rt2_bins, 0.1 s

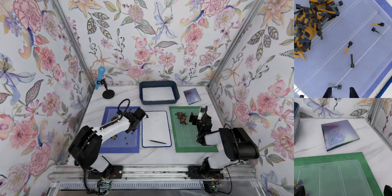R 364 -334 89, 93 -22 -30, -20 -98 9, 94. L 280 187 85, 44 26 -86, 70 -70 15, 21. Camera -138 65 873, 64 -1 -76, 0 -100 1

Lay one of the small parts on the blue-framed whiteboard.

0 128 128 128 128 128 128 0 127 124 128 124 132 132 197
